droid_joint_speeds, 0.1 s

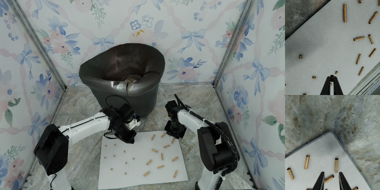R joints 17 101 67 -53 -1 45, 303 -207 46, 4 4 -100, -47 -88 -5, 24. L joints -40 106 79 -52 17 -9, 257 18 84, -7 -34 -94, -55 -77 32, 5. Camera -115 -73 876, 66 3 -75, 0 -100 -4

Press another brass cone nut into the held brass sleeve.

[-0.01, -0.01, -0.01, 0.03, 0.00, 0.00, 0.73, 0.00, 0.00, 0.00, 0.00, 0.00, 0.00, 0.99]
